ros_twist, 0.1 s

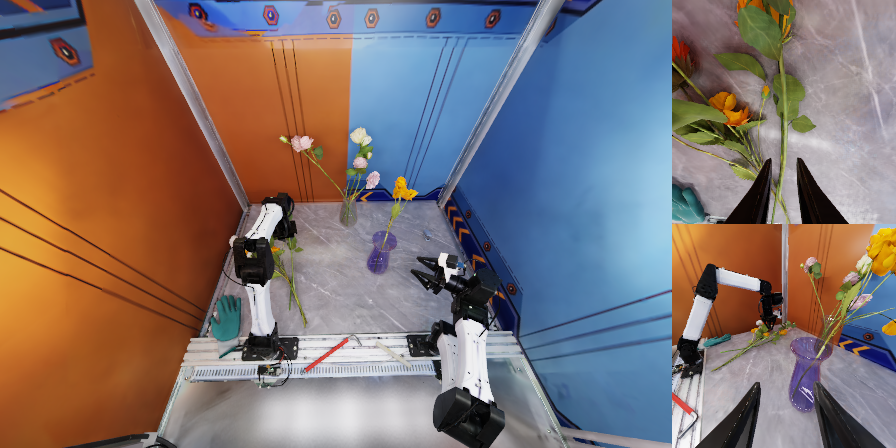R 198 -219 252, 57 82 -1, 82 -57 1, 55. L 426 278 107, 8 2 -100, 24 -97 0, 26. Camera -133 59 878, 64 -1 -77, -2 -100 -1

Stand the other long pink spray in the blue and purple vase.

right_twist: {linear: {x: 0.000, y: 0.000, z: 0.000}, angular: {x: 0.00, y: 0.00, z: 0.00}}
right_gripper: {position: 0.055}
left_twist: {linear: {x: 0.001, y: -0.003, z: -0.058}, angular: {x: 0.00, y: 0.00, z: 0.00}}
left_gripper: {position: 0.025}
